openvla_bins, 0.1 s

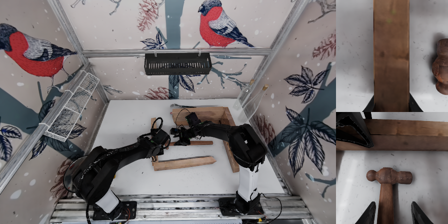R 47 181 838, -71 46 53, -6 -80 60, 51. L -81 229 806, -7 28 96, 99 -6 9, 34. Camera 798, -1 -64 -77

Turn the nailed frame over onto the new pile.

128 126 126 129 128 128 141 128 128 128 128 128 128 0
